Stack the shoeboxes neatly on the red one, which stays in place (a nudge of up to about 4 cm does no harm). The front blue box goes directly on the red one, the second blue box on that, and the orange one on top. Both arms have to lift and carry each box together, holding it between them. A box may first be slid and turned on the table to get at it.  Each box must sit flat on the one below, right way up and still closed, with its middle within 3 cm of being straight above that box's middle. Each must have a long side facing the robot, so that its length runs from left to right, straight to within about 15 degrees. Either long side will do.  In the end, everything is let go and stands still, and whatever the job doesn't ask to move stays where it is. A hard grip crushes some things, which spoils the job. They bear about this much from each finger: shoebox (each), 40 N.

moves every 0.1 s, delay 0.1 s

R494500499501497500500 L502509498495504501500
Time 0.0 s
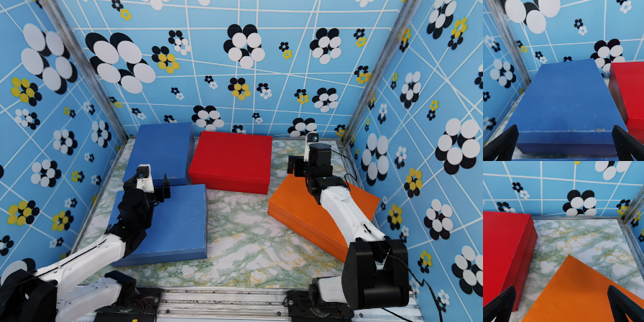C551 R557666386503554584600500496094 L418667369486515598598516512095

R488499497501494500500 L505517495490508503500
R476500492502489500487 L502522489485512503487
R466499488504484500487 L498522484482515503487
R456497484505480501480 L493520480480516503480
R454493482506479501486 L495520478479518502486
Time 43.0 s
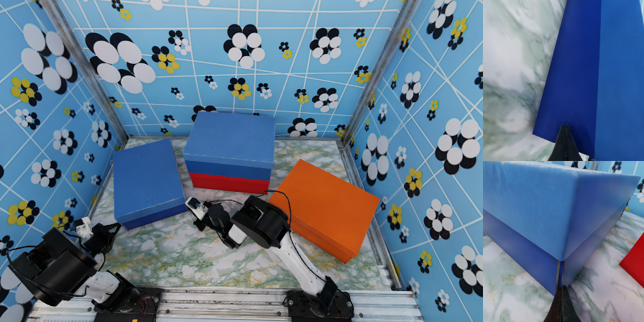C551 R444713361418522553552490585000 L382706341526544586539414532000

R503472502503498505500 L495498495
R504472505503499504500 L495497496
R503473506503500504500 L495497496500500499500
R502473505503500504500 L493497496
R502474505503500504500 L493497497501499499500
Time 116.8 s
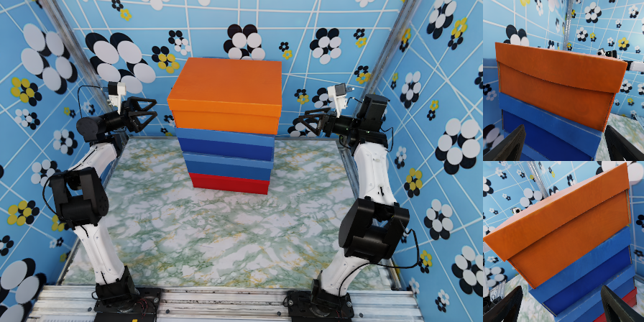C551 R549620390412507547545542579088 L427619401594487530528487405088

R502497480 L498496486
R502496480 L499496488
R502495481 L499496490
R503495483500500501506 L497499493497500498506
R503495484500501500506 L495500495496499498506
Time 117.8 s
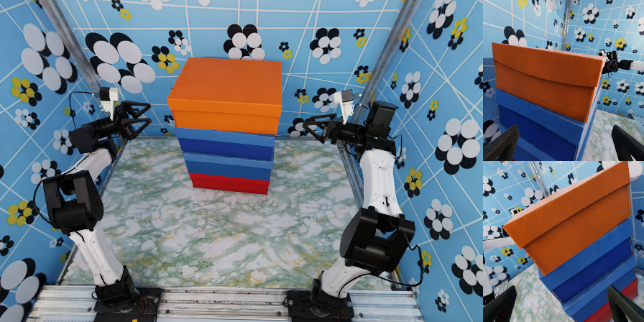C551 R551619384413508548546542578093 L425618395594487531530487405094

R500495492 L501499501497500498500
R499495493 L500498501497500498500
R499497494 L500498501
R499500497 L500498501
R500503500 L500498501
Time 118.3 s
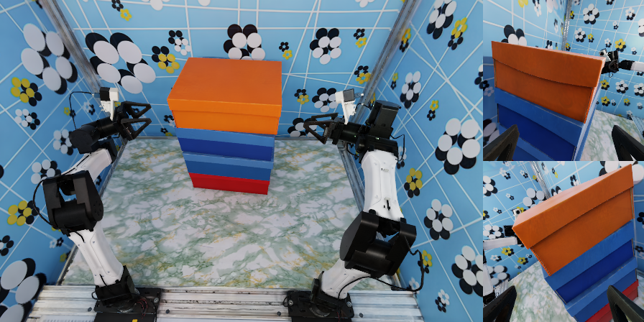C551 R550617382412507548546541579093 L425618395594487531529485406094

R500504502 L500498501
R501503502
R501502502
R501502502
R500502501
R500502501
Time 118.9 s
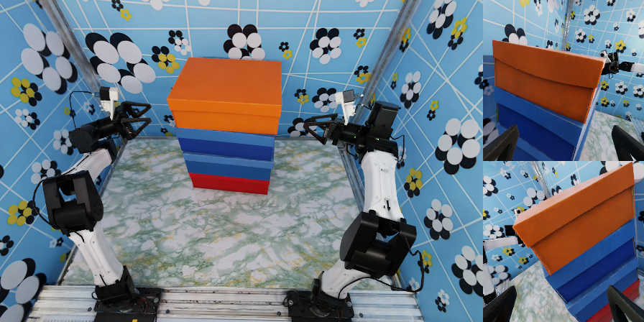C551 R550617382412507548546541579093 L425618395594487532529484406094

R501501501
R500500501
R500500501
hold
hold
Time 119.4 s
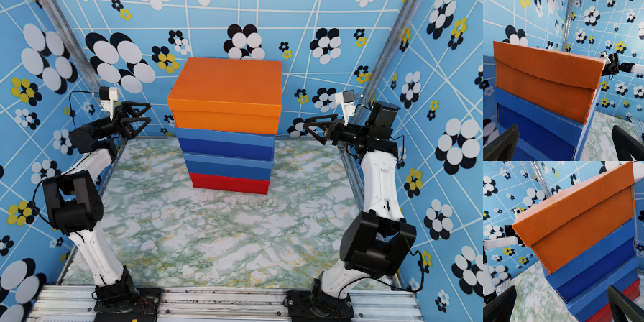C551 R550618382412507548546542578093 L425618395594486532529484406094

hold
hold
hold
hold
hold
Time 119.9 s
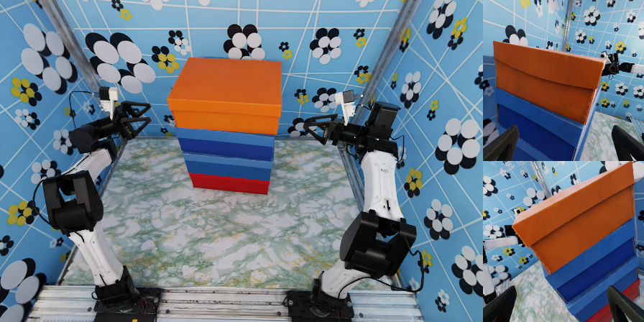C551 R550618382412507548546542578093 L425618395594486532529484406094

hold
hold
hold
hold
hold
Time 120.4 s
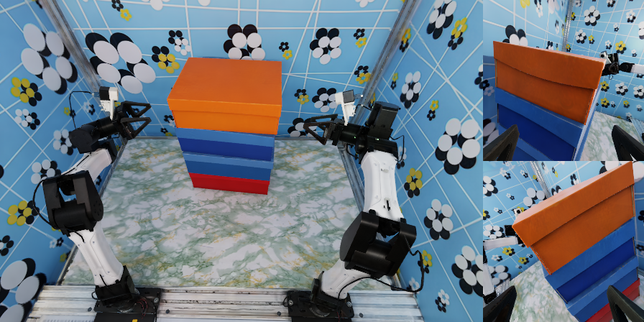C551 R550618382412507548546542578093 L425618395594486532529484406094

done
